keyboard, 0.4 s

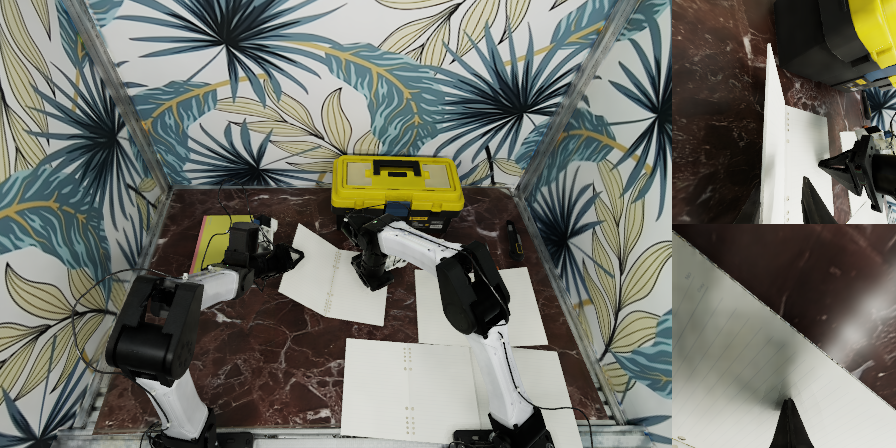R 99 882 499, 0 100 4, 49 4 -87, 0. L -90 802 531, 64 55 54, 70 -71 -10, 27. Camera 897, 1 78 62, 100 -1 0

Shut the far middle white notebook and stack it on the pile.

L> x27
